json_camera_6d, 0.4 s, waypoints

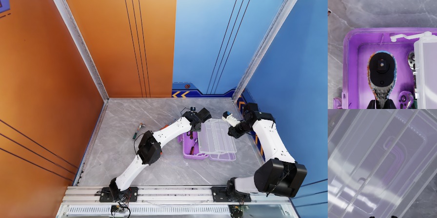R 397 144 797, -11 43 90, 86 -41 30, 15. L 180 117 885, 11 20 97, 99 5 -12, 11. Camera 880, 0 -65 -76
{"right": {"position": [0.397, 0.144, 0.797], "rotation": [-0.501, -0.805, 0.319, 0.858, -0.415, 0.302], "gripper": 0.015}, "left": {"position": [0.180, 0.117, 0.885], "rotation": [0.072, -0.979, 0.189, 0.991, 0.050, -0.120], "gripper": 0.011}}

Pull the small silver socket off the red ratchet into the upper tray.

{"right": {"position": [0.393, 0.185, 0.823], "rotation": [-0.491, -0.786, 0.375, 0.863, -0.382, 0.330], "gripper": 0.000}, "left": {"position": [0.183, 0.141, 0.922], "rotation": [0.038, -0.976, 0.216, 0.989, 0.007, -0.144], "gripper": 0.000}}
